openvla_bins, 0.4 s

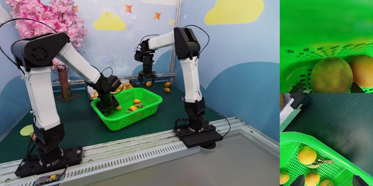R 48 -51 830, 1 90 45, 96 11 -25, 63. L -182 104 751, -8 59 80, 82 -43 39, 64. Camera 432, 0 -91 -40

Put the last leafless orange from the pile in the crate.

161 115 158 134 113 120 172 128 128 128 128 127 128 157
